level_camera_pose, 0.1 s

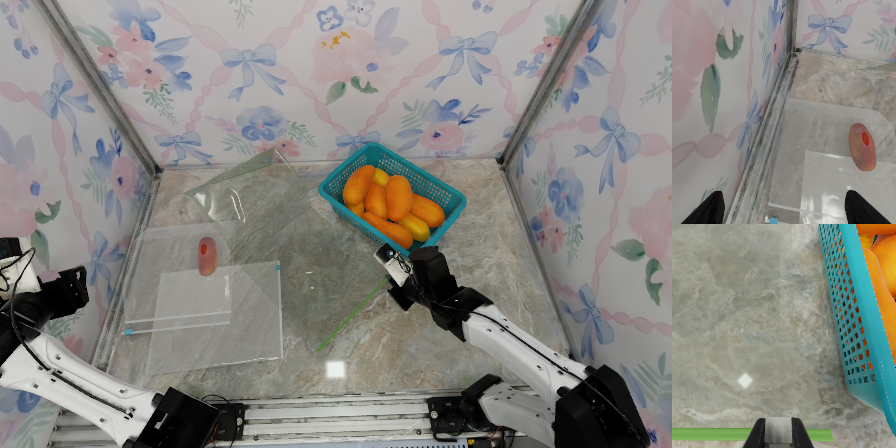R 130 805 379, -39 70 60, 71 -19 68, 14. L -504 600 281, -23 54 81, 96 -1 28, 73. Camera 918, -1 84 55, 100 1 0
R532701345461570560571481568014 L374650320477554581596499528073

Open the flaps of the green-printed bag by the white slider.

R532699347459566562572482567000 L374650320477554581596499528075
